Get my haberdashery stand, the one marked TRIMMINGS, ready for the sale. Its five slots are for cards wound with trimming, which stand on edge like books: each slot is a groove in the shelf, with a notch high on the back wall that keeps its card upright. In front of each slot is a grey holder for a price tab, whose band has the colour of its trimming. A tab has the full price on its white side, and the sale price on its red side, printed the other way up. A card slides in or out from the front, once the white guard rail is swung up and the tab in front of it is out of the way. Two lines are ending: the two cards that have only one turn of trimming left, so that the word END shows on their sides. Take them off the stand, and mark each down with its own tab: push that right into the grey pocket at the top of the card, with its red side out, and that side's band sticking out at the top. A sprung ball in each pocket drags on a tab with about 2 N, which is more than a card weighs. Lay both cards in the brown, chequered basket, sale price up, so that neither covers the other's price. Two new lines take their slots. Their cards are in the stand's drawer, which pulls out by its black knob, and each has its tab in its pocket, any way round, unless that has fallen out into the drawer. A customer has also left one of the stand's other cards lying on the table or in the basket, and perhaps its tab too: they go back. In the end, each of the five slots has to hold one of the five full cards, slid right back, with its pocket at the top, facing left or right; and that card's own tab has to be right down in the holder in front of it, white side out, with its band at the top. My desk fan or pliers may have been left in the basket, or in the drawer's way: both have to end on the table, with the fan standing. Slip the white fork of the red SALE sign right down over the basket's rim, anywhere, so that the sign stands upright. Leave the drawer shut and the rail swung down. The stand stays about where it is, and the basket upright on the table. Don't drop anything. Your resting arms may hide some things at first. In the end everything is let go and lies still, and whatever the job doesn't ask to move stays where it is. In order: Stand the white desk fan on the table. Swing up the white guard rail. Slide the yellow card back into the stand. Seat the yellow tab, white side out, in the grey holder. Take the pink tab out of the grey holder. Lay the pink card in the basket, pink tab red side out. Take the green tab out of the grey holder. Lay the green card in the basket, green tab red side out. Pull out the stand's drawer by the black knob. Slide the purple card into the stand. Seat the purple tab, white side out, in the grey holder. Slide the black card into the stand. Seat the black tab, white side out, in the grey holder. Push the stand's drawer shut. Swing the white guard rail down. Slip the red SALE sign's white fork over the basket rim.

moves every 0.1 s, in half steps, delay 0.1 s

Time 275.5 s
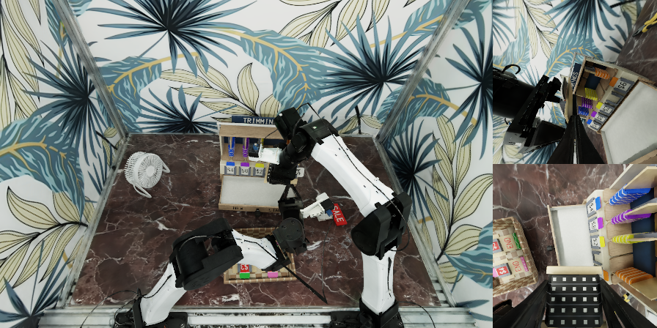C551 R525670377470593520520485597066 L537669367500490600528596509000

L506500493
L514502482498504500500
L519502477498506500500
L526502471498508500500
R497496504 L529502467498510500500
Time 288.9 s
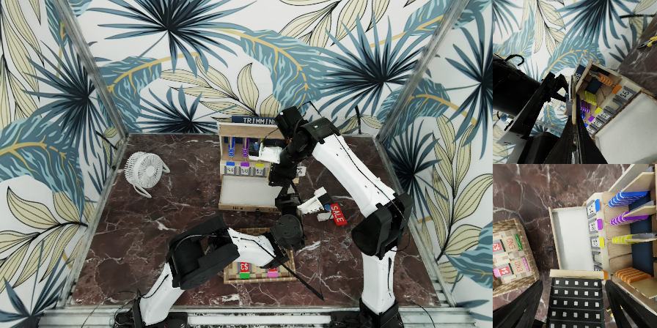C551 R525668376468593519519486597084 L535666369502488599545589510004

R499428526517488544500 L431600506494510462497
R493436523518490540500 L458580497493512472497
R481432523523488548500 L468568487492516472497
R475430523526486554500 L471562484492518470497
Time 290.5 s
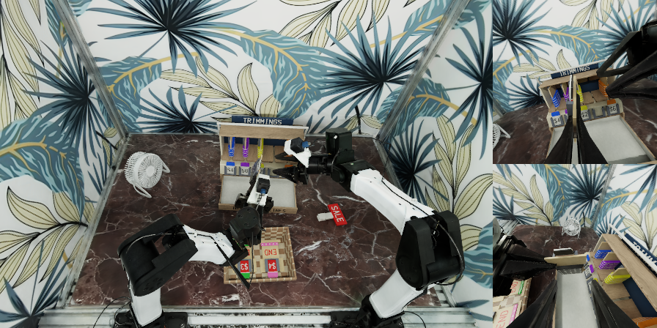C551 R526660377407530521517486597044 L512667372510495599598519491004

R487428505526492532500 L516518511485506501497
R489442506521494525500 L512516511489504504497
R489456506518496520500 L508512510491504506497
R493462507515498515500 L507514506493504507497
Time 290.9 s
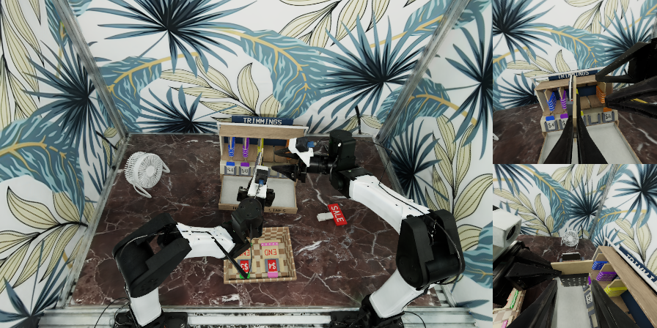C551 R525656377404517521518481597044 L513664375511496599599511489004

R490476508510498510500 L508520502492504509497
R486484507507498506500 L509526498492504511497
R484492507504496503500 L509528498491502513497
R480498506 L509528498493502513497
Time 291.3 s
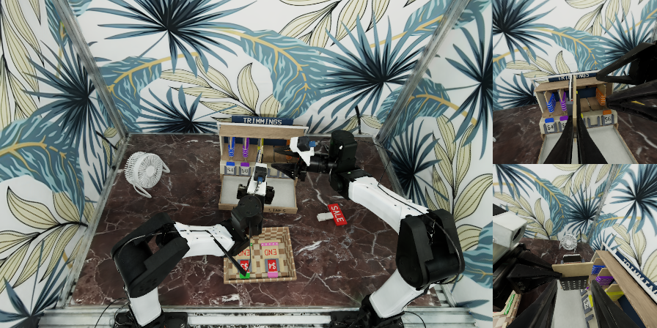C551 R524654378403514521518479596044 L513662376512496599599509489004

R482500509502498500500 L509526498493502513497
R484494509 L507524497494502511497
R489490512 L507522497494502511497
R493486513505502503500 L507516497496502507497
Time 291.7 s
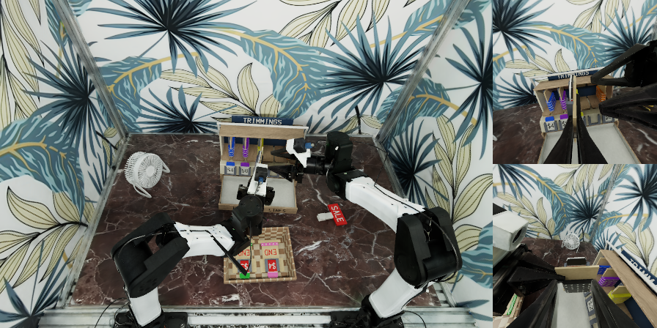C551 R522656377403515519516482597044 L514664376512498599599511488004

R495484515505502503500 L505512497
R495484515507502504500 L502506498
R495484515507502504500 L500506500
R495482513507502504500 L500506500
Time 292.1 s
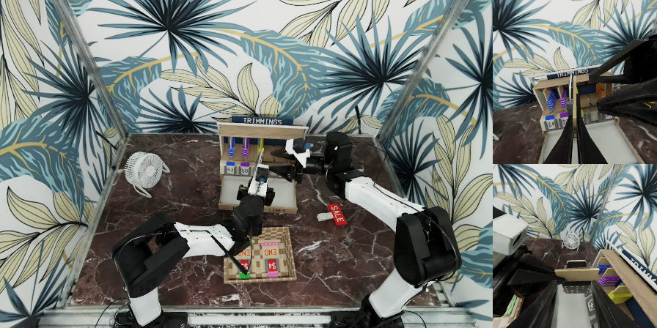C551 R522656377403515519516482597044 L514665376512499599598513488004

R496480509507500504500 L500506500
R497482505 L500506500
R500490502 L500506500
L500506500
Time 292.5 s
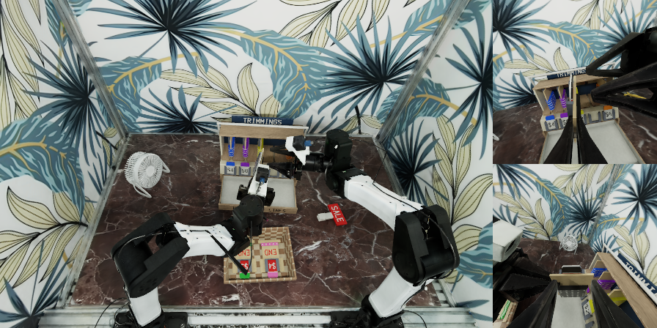C551 R521654379403513520517478596044 L514665376512499599598514488004

R500504498 L500504500
R500506498
R500504498
R500504498
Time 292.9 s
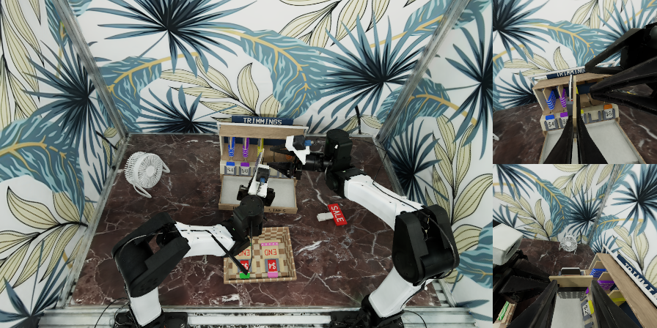C551 R521654379403512520517478596044 L514665376512499599598514488004

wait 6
R496502499
R492502500
R481502502
R473500503
R476496505
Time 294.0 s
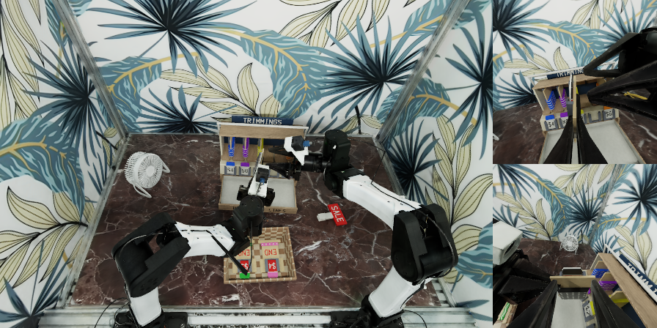C551 R520655378403513519516479597044 L514665376512499599598514488004

R482492510500504500500
R485488513
R483488513502504500500
R483492511
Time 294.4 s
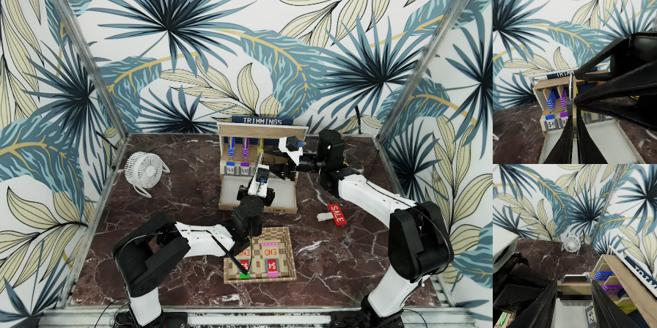C551 R517655378402513517514480597044 L514665376512499599598514488004

R484494509
R486494509502502500500
R490492510
R494492511
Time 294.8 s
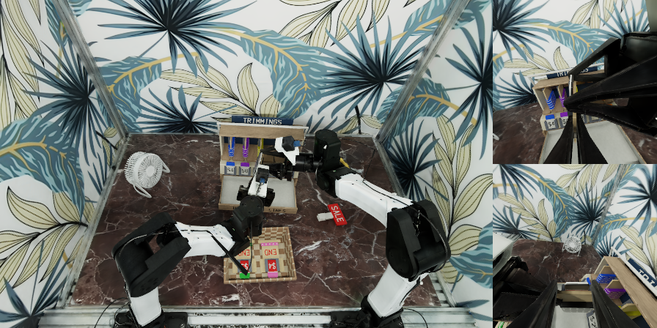C551 R514655378402513516513480597044 L514666376512499599598514488004

R498492510
R498492508
R499492506
R499494504
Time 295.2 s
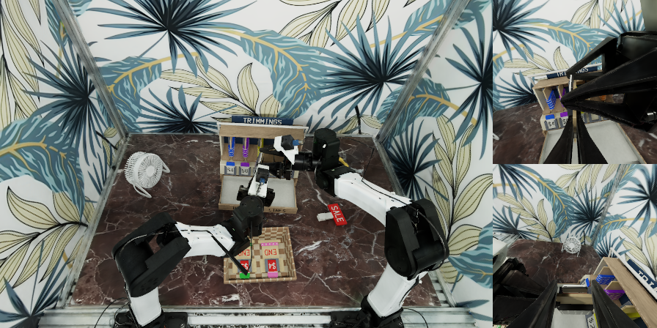C551 R514655379402513517514480597044 L514666376512500599598514488004

R499496504
hold
hold
hold
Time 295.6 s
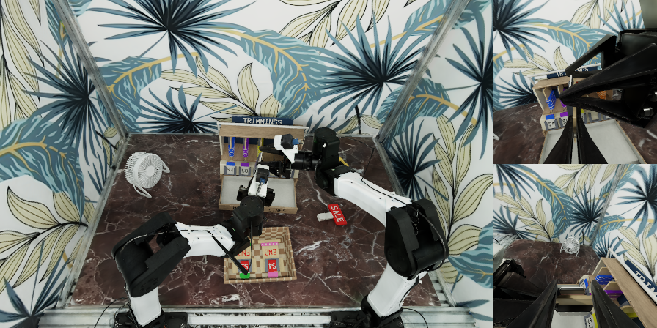C551 R514654379402513518515479597044 L514666376512500599598514488004

hold
hold
R500500498500500500479
R500500498500500500479
R500502500500500500488
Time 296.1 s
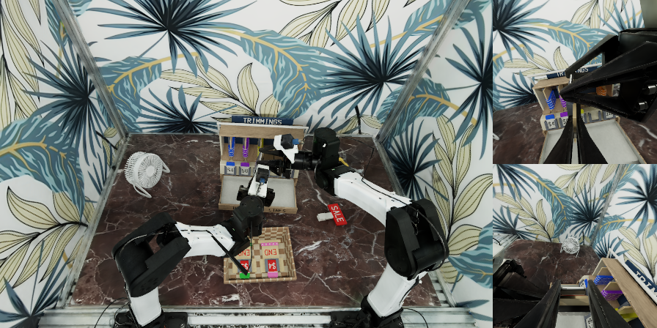C551 R513654379402513517514479597033 L514666376512500599598514488004

R502500500500502500493
R502502500500502500493
R502500500500500500493
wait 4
R502502500498502500508 L500494500500500498508
R502504500 L500490500503500495500
R504500499496504499500 L502486500503502495500
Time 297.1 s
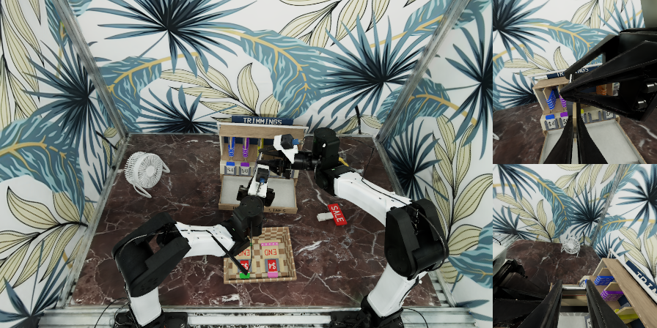C551 R513654379402513517514480597031 L514666376512499599598514488004

R504496499 L502484500506502493500
R505488495498504500500 L502484500506502493500
R506482493500504500500 L502484498506502493500
R508474491504504501500 L502484498506502493500
R509468487 L502486498505502495500
R510460484508502502500 L500492500
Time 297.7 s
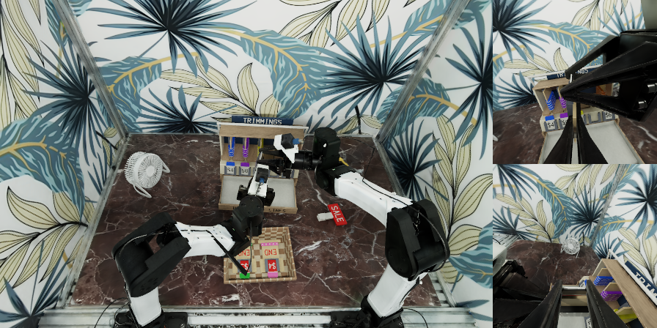C551 R514653379402512518515479597031 L514665376513498599598513488004

R508452481509500504500 L498500500500498500500
R508458481509500504500 L498506502
R506456481509498504500 L496514501495496505500
R506452479511498504500 L494518501493496507500
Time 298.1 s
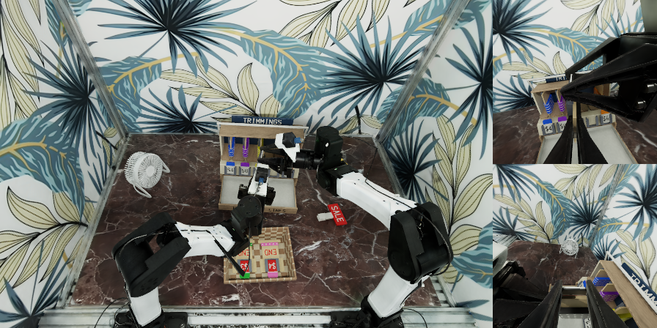C551 R514651378403512519516478596031 L515663376515495599598510486004

R507446477513498505500 L493522503492496509500
R507442475515498507500 L493524503490494510500
R507442475517496508500 L493526503490494510500
R508438473517496508500 L494526501490494510500
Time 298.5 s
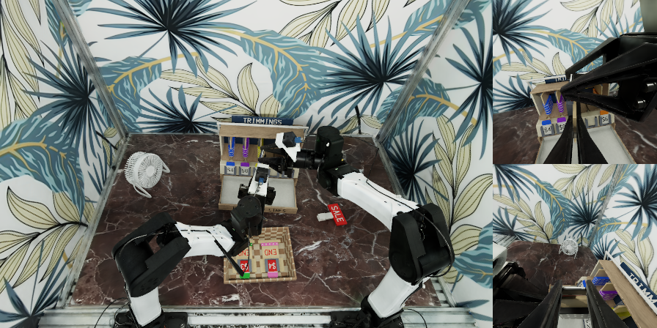C551 R514651378403512520517478596031 L515662376515494599598510485004

R508434471519496508500 L491528502489494512500
R508432469519496508500 L491528502489494512500
R506434471519494508500 L491530502489494512500
R506438473519494508500 L493530503489494512500
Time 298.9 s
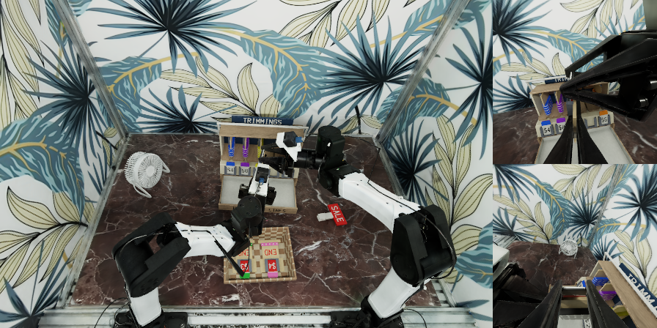C551 R515649378403512520517477596031 L515662376515495599598510485004

R504448478517496508500 L494524501492496509500
R504454480515496505500 L494518501493496507500
R504456480515496505500 L498510500
R504464482511496504500
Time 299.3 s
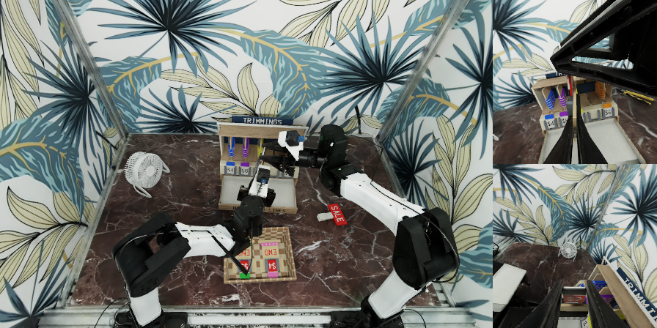C551 R515645377402509520517474595031 L514666376513501599598515487004

R503474486507496504500 L502488500505502495500
R500488490 L502486500505502495500
R499500496 L502486500505502495500
R498504498 L502488498505502495500
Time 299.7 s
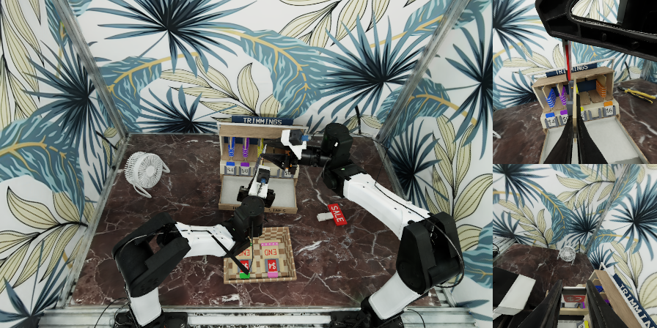C551 R515641375402506519517470594031 L514667376512502599598516488004

R500504500 L502490498
R500504500 L502494498
R500504502
R500504502
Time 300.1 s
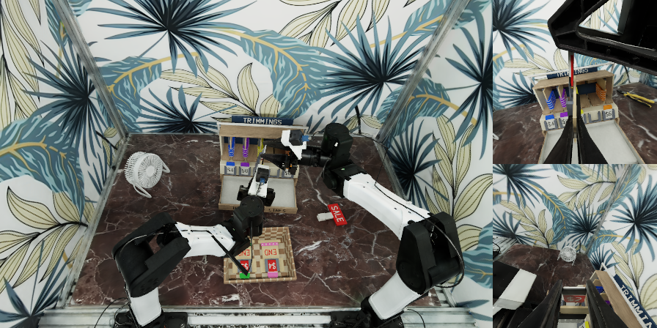C551 R515641375402506519516470594031 L514665376512499599598513488004

R500504502 L500504500
R500504502 L500506500
R500504502 L500506500
R500504502 L502506500
L502504500
L502504500
L502504500
R497488504510502500500 L502504500
R497474505522502501500
R494448509538502502500 L500504500
R490426510551504502500 L500504500
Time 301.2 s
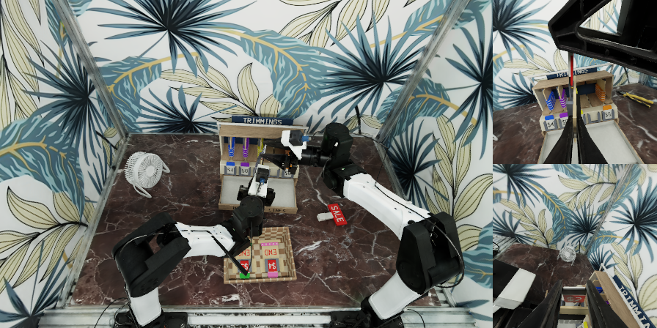C551 R515640375402506519516466593031 L514665376513499599598513488004

R486418509558504504500
R484426507562504505500
R486438507562504505500
R488444508562506505500
